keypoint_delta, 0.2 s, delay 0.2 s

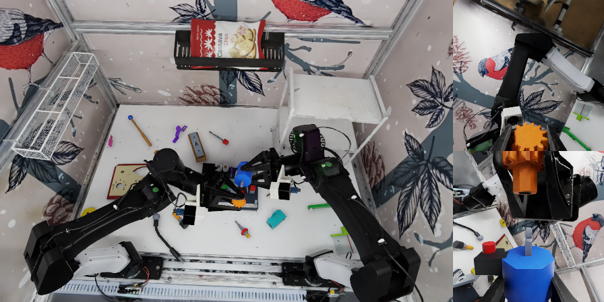R 54 596 306, -98 11 -17, -18 -87 46, 42. L 27 556 215, 90 -6 -43, -14 90 -42, 32. Camera 932, 0 84 54, 100 0 0

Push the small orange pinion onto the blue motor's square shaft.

R500500500493464519507536481 L507507520504472512495530485
